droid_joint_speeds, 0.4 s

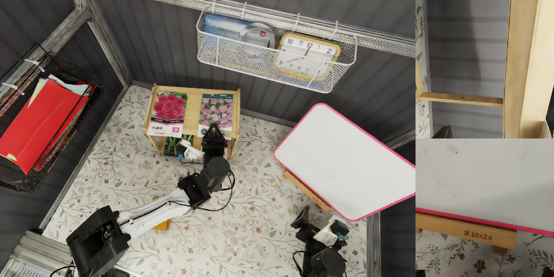R joints -2 90 20 49 9 7, 383 -338 82, 91 -18 -36, -22 -97 -8, 90. L joints -37 121 83 28 -52 -98, 528 72 192, 95 26 -14, 14 3 99, 57. Camera 232 -1 807, 40 13 -91, 30 -95 0

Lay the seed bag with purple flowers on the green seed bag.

[0.00, 0.00, 0.00, 0.00, 0.00, 0.00, 0.01, -0.06, -0.19, -0.10, -0.07, -0.01, 0.03, 0.38]
